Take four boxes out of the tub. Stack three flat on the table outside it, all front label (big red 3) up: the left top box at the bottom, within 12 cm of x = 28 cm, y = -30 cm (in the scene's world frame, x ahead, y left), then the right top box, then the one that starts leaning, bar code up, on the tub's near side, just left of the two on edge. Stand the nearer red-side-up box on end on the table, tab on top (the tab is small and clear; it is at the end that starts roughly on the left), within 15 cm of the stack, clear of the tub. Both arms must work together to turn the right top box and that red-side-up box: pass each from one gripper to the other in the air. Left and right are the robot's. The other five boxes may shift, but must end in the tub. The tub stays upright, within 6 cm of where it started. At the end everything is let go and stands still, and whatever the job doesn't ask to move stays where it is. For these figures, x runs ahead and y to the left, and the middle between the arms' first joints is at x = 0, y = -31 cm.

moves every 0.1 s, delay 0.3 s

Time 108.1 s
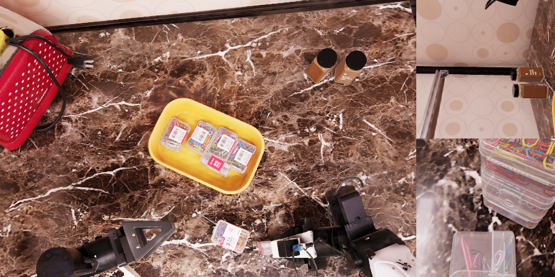C577 R532731240422562490488501599024 L481688251593502536498600498082

R500500500500500500532
R500500500500500500532
R501500500500500499521
R500500500
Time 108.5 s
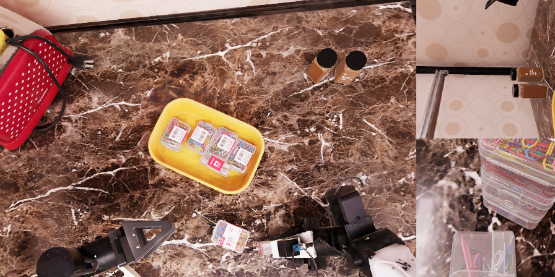C577 R532731240422562490488501599034 L481688251593502536498600498082

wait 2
R506496500
R511492501
R520483503
R524474505
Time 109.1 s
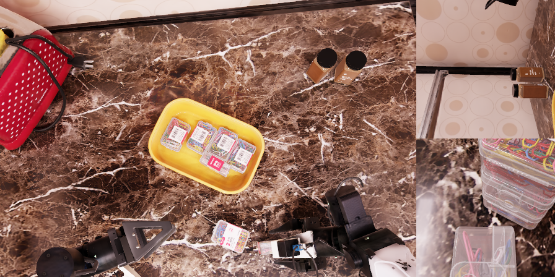C577 R532731240422562490488501599055 L481688251593502536498600498082

R526465502
R526460496499497502500
R520463490497496502500
R514468487496495502500
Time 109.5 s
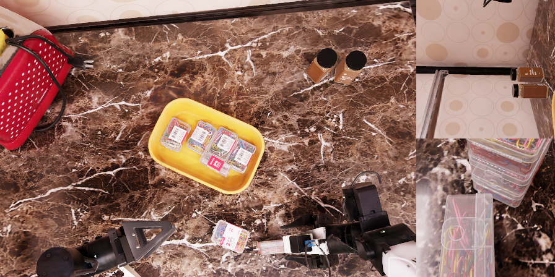C577 R540725244423563495492498600055 L481688251593502536498600498082

R506479486496495501500
R502487488496497501500
R500492491497498501500
R500493495
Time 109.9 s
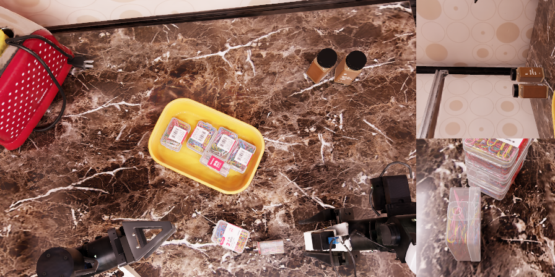C577 R546716244423563493489498599055 L481688251593502536498600498082

R500494497
R499494499
R499494500
R499496500
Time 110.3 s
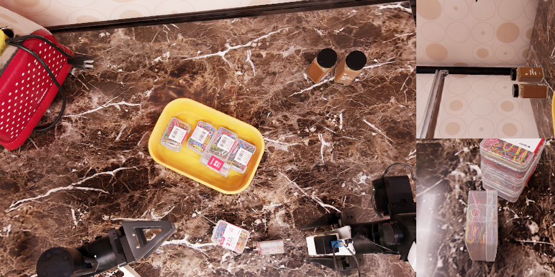C577 R546715242423563490488500599055 L481688251593502536498600498082

R499497500
hold
hold
hold
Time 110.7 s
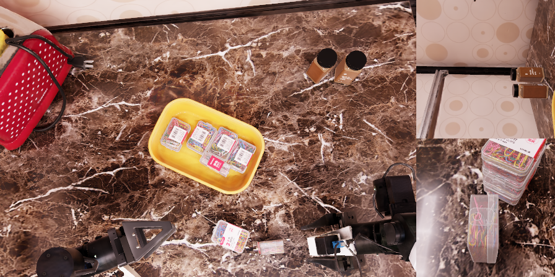C577 R546714242422562490488500599055 L481688251593502536498600498082

hold
hold
hold
hold
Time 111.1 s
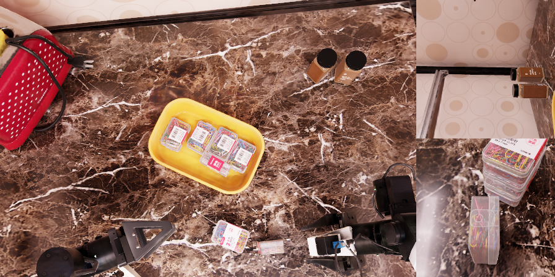C577 R545714242422562490488501599055 L481688251593502536498600498082

hold
hold
hold
hold
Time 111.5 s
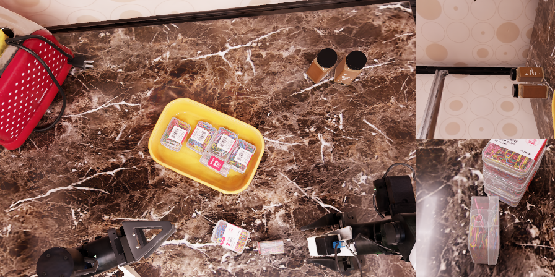C577 R545714242422562490488501599055 L481688251593502536498600498082

hold
hold
hold
hold
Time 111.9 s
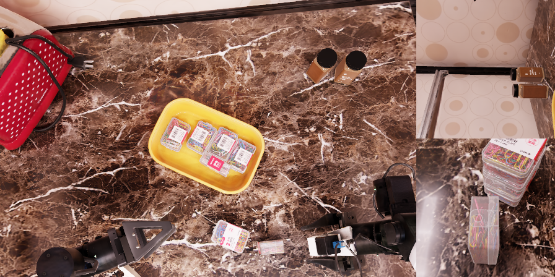C577 R545714242422562490488500599055 L481688251593502536498600498082

done
